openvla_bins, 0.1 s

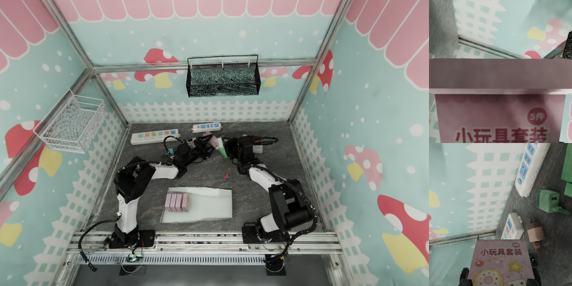R 53 -6 923, -51 -43 75, 22 78 59, 36. L -13 -6 949, 75 -53 39, -22 -77 -60, 65. Camera 922, -2 -60 -80

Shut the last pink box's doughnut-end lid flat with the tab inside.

125 131 126 128 128 128 99 128 128 128 128 128 128 166
